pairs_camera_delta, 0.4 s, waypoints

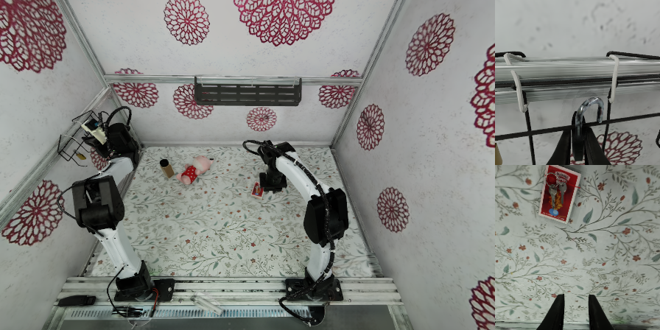R 95 108 851, -3 60 80, 100 1 3, 23. L -631 -96 822, -98 -16 11, 19 -76 62, 12. Camera 878, 1 -65 -76

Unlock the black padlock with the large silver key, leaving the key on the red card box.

R: position x=+0 y=+0 z=-1 rotation rx=-0.4 ry=+0.3 rz=+0.0 grip=-1 | L: position x=+2 y=+4 z=+4 rotation rx=-2.1 ry=+0.7 rz=-0.1 grip=-12
